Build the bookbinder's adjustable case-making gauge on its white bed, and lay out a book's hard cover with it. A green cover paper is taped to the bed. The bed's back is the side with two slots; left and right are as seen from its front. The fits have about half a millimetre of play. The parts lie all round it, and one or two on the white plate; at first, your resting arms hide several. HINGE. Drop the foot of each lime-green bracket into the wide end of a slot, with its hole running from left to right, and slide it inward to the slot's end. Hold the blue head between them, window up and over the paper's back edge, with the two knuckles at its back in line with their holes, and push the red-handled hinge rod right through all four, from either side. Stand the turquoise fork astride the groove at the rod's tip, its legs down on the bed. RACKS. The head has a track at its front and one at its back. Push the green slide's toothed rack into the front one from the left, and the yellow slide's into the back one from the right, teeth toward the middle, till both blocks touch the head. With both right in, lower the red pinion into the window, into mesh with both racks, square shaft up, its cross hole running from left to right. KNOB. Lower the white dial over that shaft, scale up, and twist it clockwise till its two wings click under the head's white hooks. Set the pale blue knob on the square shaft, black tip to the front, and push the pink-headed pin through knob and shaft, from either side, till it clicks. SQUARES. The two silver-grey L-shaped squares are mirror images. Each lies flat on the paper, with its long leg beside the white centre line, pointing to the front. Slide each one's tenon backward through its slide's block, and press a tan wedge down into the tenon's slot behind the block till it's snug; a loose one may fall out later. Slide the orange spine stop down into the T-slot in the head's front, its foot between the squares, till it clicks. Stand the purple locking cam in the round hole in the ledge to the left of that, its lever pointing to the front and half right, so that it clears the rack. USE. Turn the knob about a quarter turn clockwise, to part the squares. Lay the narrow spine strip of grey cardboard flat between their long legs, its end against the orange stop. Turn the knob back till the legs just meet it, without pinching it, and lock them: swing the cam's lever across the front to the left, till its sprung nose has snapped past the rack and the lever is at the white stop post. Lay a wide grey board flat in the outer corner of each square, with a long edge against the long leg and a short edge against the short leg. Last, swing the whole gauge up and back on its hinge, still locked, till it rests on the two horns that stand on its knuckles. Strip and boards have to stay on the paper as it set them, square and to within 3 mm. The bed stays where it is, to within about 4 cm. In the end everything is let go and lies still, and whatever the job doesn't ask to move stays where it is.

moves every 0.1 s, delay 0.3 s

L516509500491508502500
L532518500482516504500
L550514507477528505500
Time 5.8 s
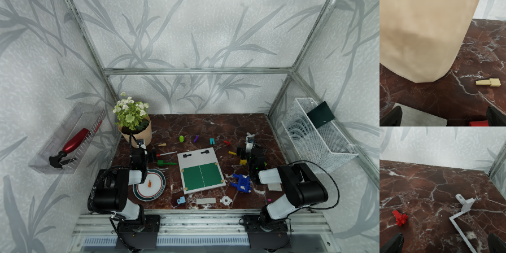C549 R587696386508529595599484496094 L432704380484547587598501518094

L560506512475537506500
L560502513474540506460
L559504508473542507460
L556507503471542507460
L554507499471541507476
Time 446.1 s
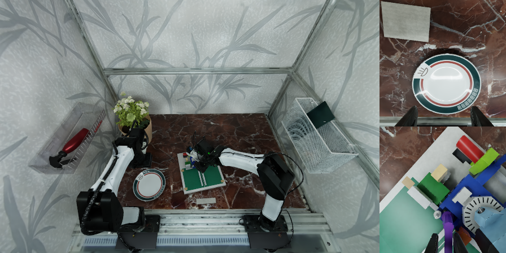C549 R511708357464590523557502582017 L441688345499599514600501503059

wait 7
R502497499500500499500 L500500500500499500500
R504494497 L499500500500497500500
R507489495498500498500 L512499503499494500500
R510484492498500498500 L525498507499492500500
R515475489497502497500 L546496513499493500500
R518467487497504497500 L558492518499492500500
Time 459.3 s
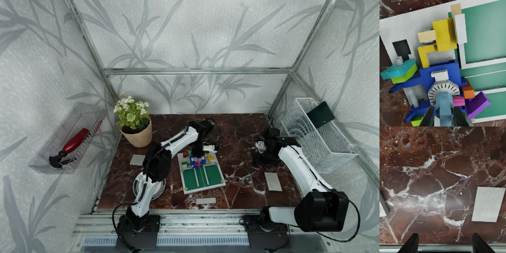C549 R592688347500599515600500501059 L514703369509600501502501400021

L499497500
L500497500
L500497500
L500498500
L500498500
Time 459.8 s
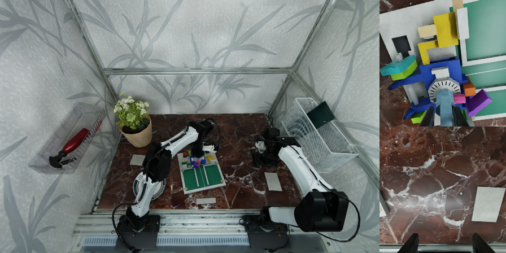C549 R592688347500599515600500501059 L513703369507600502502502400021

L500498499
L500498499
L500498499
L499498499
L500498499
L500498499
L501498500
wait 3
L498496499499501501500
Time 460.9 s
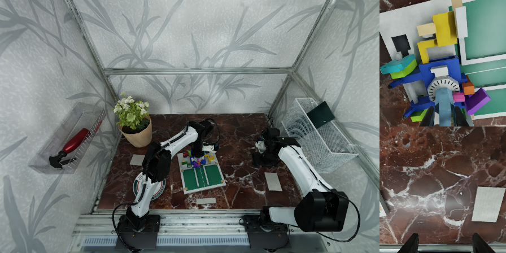C549 R592688347500599515600500501059 L513703369507600502502502400021

L496493497498501501500
L496487496
L497481497498501501500
L503471501501499497500
L509465505504498494500
L515475484505497488500
L522483462505496483500
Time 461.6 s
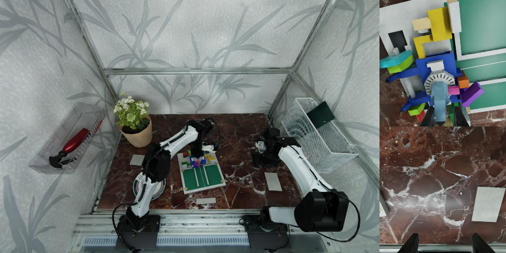C549 R592688347500599515600500501059 L512699368506600500502500400021

L522497441503495480500
L530504436504496477500
L529513438503494476525
L527516441502492476525
L528516442503492476514
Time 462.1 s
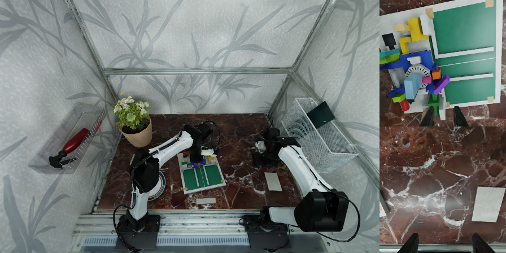C549 R592688347500599515600500501059 L513693349518598504506503400021

L530514442503493476500
L530520448502496479500
L529527457501497483500
L522529477501498490500
L514527491501499496500
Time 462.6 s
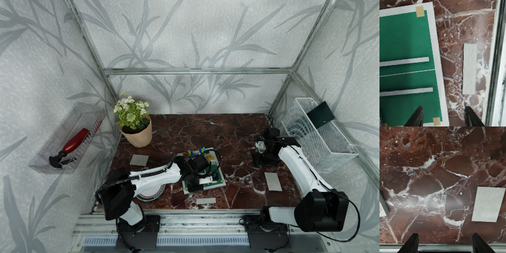C549 R592688347500599515600500501059 L515703318536593505509502400045

L513514504502498497500
L511510506
L509507506
L507507505
L506507505
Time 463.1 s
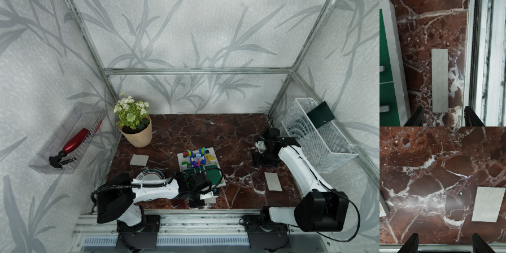C549 R592688347500599515600500501059 L517711310540591503508500400045

L506508504
L504506504
L503503503
L502501502
hold
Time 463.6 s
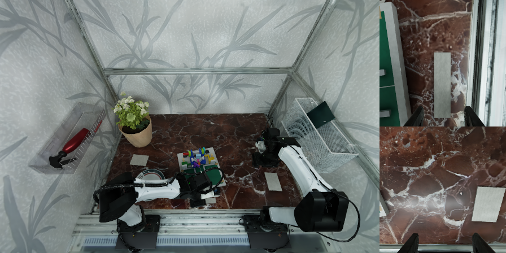C549 R592688347500599515600500501059 L519713311541591504509501400045

hold
hold
hold
hold
L504504500500500499500
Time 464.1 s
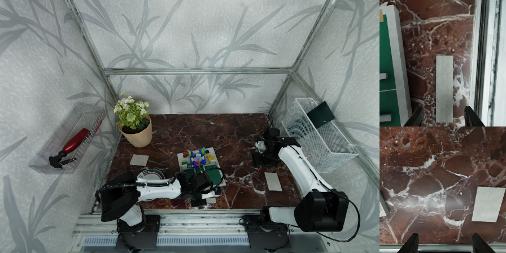C549 R592688347500599515600500501059 L519713312542591505509502400045

L509507502500500498500
L511513502
L512517502
L511516501
L510515500
L507511500500500499500
L505508499
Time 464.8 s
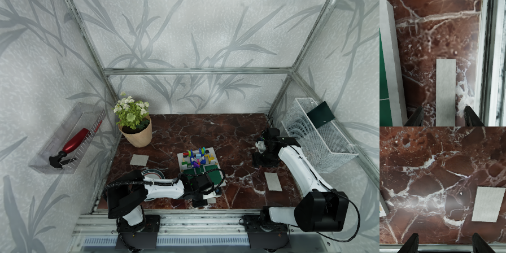C549 R592688347500599515600500501059 L521718312541591505510501400045

L504504499
L503501499
L503499500
hold
hold
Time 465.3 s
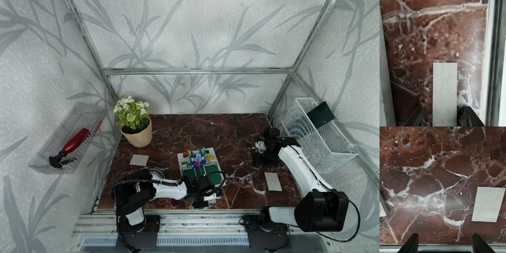C549 R592688347500599515600500501059 L522723312541591505510501400045

hold
L501500500500501500460
L501500500500501500460
L501499500500501500474
L500500499500501501476
L501499499500501501476
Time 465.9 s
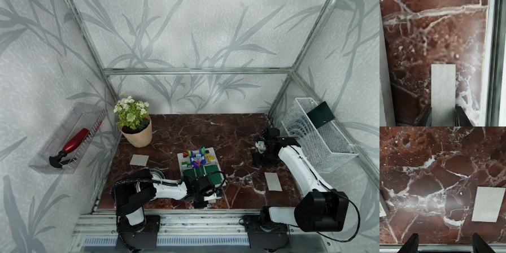C549 R592688347500599515600500501059 L523723312542591505510501400025

L500499499500501500476
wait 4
L496493501499496503490
L491487502498491505490
L491478510499474503490
L492469517500458500490
L494468523502450497490
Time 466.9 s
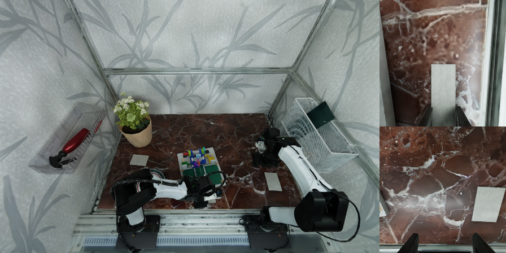C549 R592688347500599515600500501059 L522723312540592505510501401024

L496471527503447496490
L493479528502446497490
L490483527502446498490
L488486526502447499490
L486491525502447500490
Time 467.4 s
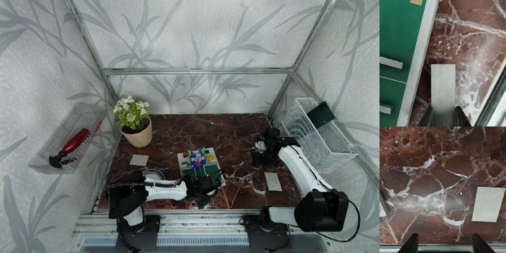C549 R592688347500599515600500501059 L521715316533592520551501414025

L484495525502447501490
L483496525502447501490
L485497526503449501490
L486497527503451501490
L488500524503460501490
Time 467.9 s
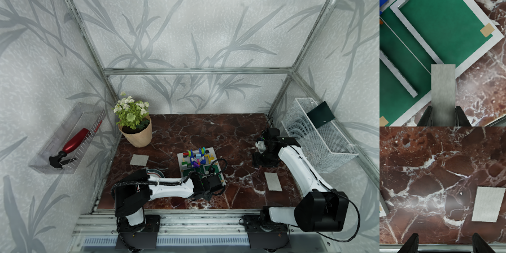C549 R592688347500599515600500501059 L520710324517592536591500458025

L487501522503468501490
L487503520503473501490
L490505519503476501490
L492509519503482501490
L492513518503487502490
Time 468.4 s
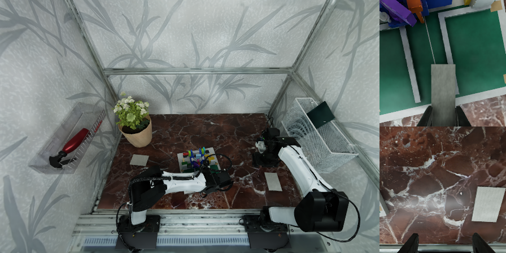C549 R592688347500599515600500501059 L521711331499592539600499506024

L489513515503491503490
L489512514503494503490
L492507512504496502490
L492504510504496502490
L491504508503497503490
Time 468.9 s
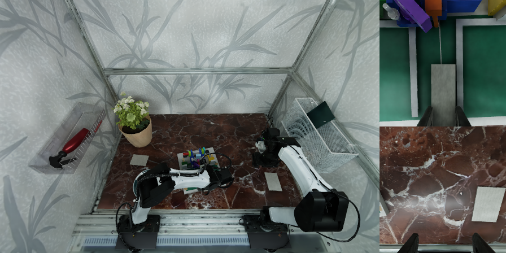C549 R592688347500599515600500501059 L520715334493592538598500519024

L490504507503497503490
L490503507503497503490
L490503507503497503490
L490503506502497503490
L492503504502498503490
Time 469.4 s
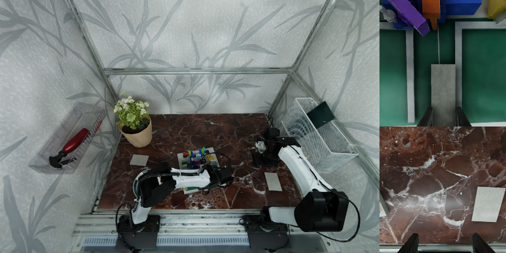C549 R592688347500599515600500501059 L521716335494592539598498519024

L496502502
L498500500
hold
hold
hold
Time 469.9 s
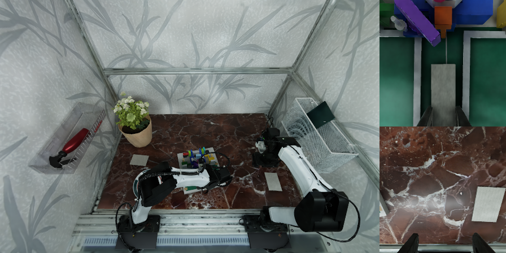C549 R592688347500599515600500501059 L518716337490591541598501522024

hold
L501501502
L501502506499502499490
L500503511
L498504515
L499507513499501499490
L500509509
L502509504
L502507501499501500490
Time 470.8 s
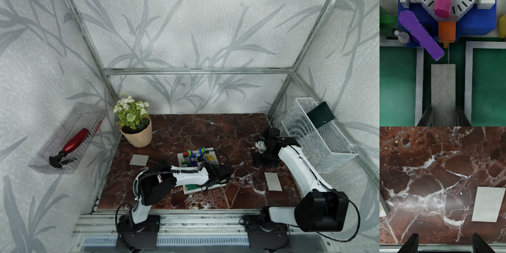C549 R592688347500599515600500501059 L517717341490590542597501523025

L502505501
L502504501
L502502503
L502502504
L502502505
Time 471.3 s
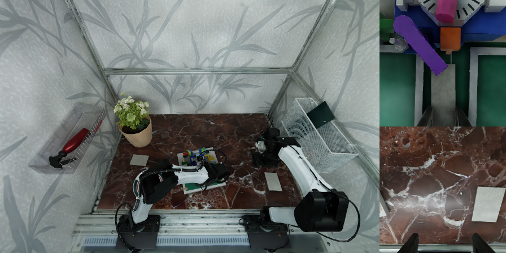C549 R592688347500599515600500501059 L516719342489590541597501523025

L501502507
L501501508
L501501509
L502501507
L503501506
L504501505
L504501504
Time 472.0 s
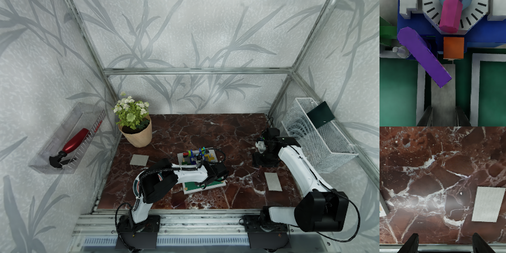C549 R592688347500599515600500501059 L515719344489590541597501523025

L504501503
L504501503
L504501503
L504501503
L504501502
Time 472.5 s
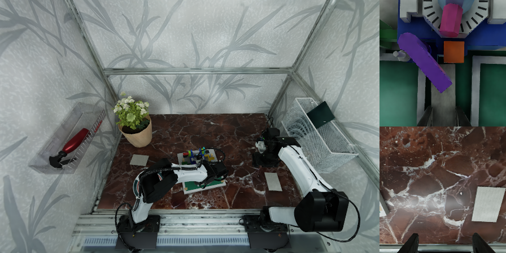C549 R592688347500599515600500501059 L515719344489590542597502523025

L503501501
L503501501
L503501501
L503501501
L502501501
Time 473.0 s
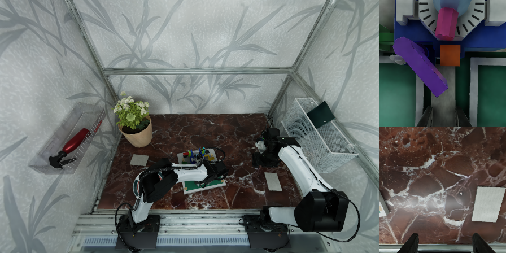C549 R592688347500599515600500501059 L516719345489590541598502522025

hold
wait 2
L501501500500500499514
L501501500500500499508
L501501500500500499507
L499501498
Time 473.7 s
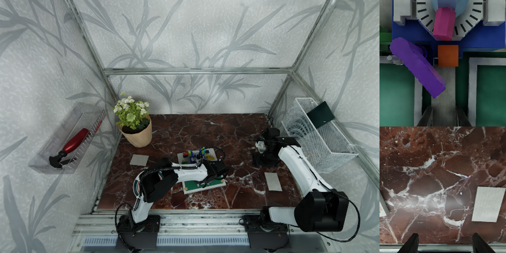C549 R592688347500599515600500501059 L516719345489591541598502522025

L498501497
L498501497
L498501497
L498501497
L498501497
L498501497
L498501497
L498501497
L498501497
L498501497
L498501498
L496497497499500502500
L494494496498500503500
L495487496498502503500
L496481496498503503500
L498475497496513504500
L501469500496522505500
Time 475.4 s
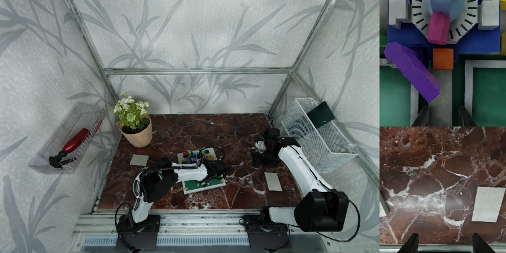C549 R592688347500599515600500501059 L517719346491591541598500522033

L502460506495536505500
L502451513495545505500
L501448519495550504500
L502449520495552503500
L501453518495552503500
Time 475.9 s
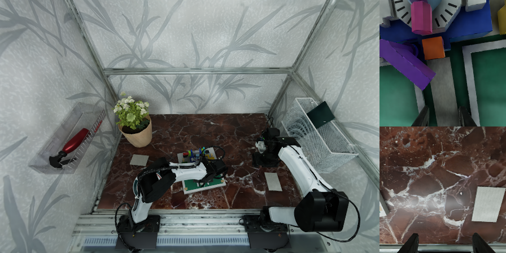C549 R592688347500599515600500501059 L515715344493594533599510495033

L500456516494553504500
L498457515494553504500
L497457514494553503500
L494461513493552504500
L492466511492552506500
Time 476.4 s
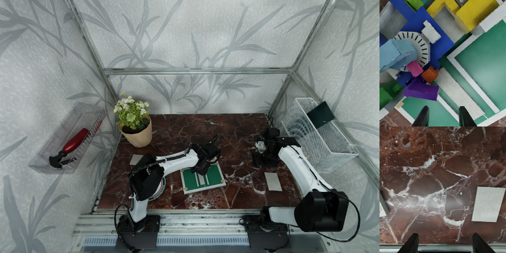C549 R592688347500599515600500501059 L513704351504598522579510440033

L491470513492552506500
L490472513491551506500
L493475521494545504500
L497479528497539502500
L499493521499525501500
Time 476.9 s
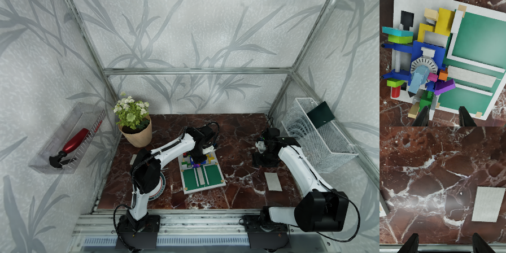C549 R592688347500599515600500501059 L511693359508599508533505406033

L501503512500512500500
L500503502500505499500
L502497500
L503494502502502497500
L504491504503501497500
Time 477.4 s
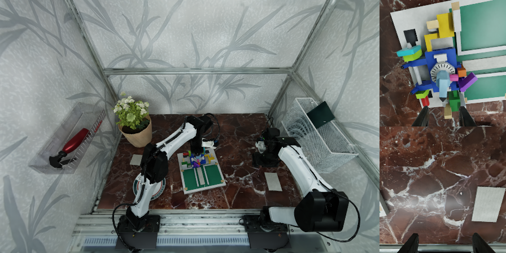C549 R592688347500599515600500501059 L511693367506600502506502400033

L504491504503501497500
L504490504503501497500
L504490504503501497500
L504490504502501497500
L503491503502500497500
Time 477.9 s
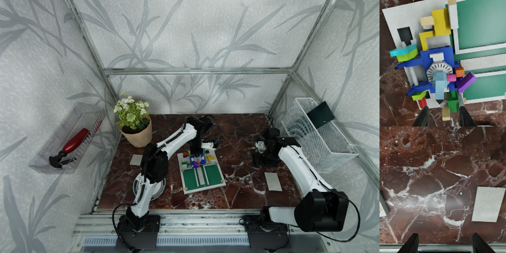C549 R592688347500599515600500501059 L511694367506600501505501400033

L502492503
L500495501
L499496501
L499496501
L499496500
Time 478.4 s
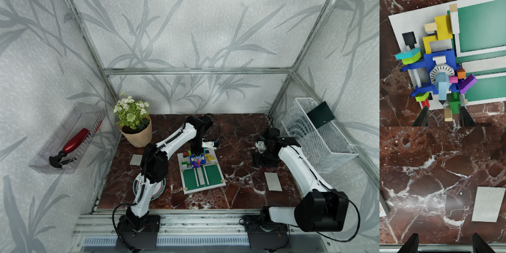C549 R592688347500599515600500501059 L512693368508600502504502400033

L499497500
L499497500
L499497500
L499497500
L500498499
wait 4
L503505502501500500500
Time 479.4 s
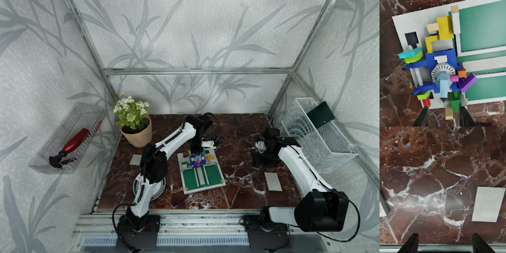C549 R592688347500599515600500501059 L512692368509600503504503400033

L505510505503500499500
L506517505503500499500
L505524504
L504525502
L503523501501500501500
L502518500
L501514500500500501500
L500512499
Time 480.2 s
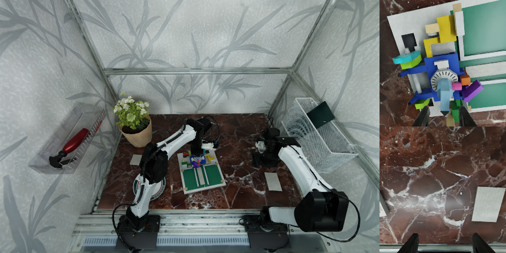C549 R592688347500599515600500501059 L512698368510599504504503400033

L500508500
L500508499
L500508499
L500508498
L500508498
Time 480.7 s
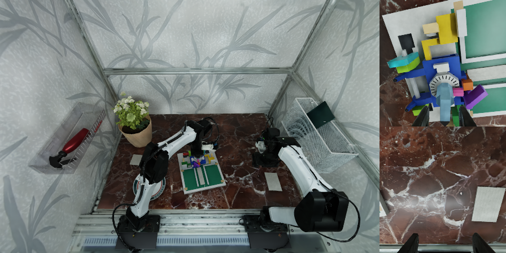C549 R592688347500599515600500501059 L513700369510599504504504400033

L499507499
L500505500
L500504500
L500504500
L500504500
L499503500
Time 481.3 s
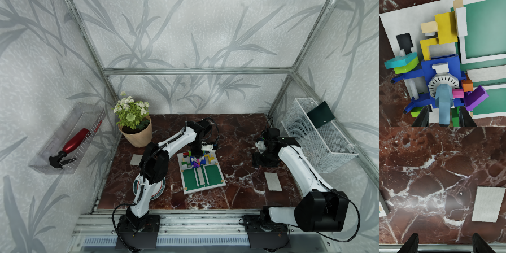C549 R592688347500599515600500501059 L512701368510599504505503400033

L499503500
L499503500
L500503500
L500503500
L500503500
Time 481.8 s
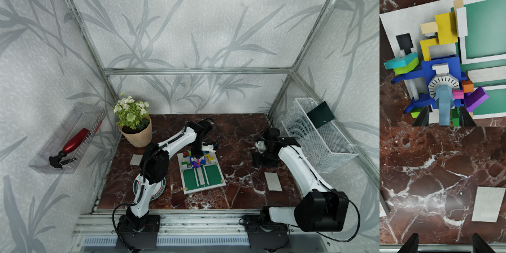C549 R592688347500599515600500501059 L512701368509599504504504400033

L500502500
L500502500
L500502500
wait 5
L500499500500500500467
L500499500500500500467
L500499500500500500487
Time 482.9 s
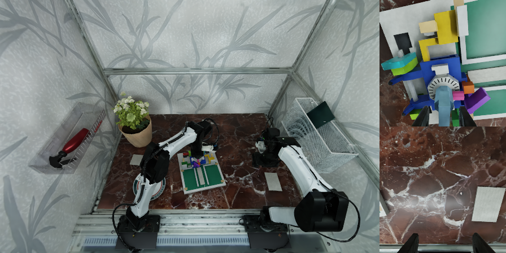C549 R592688347500599515600500501059 L512702368509600504504503400033

L500499500500500500491
L500499500500500500491
L500499500500500500491
hold
hold
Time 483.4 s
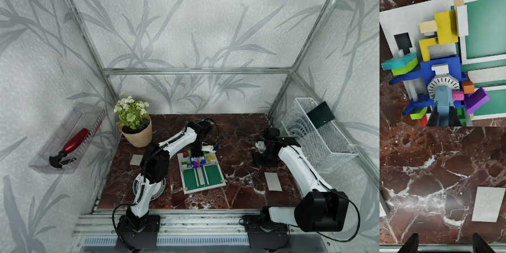C549 R592688347500599515600500501059 L512702368509600504504503400010

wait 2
L500500500500490500491
L500500501499481499491
L500500501499474499491
L501500502499471499491
L501500502500472499491
L501500502501473499491
L501500502501473499491
L501500502501473499491
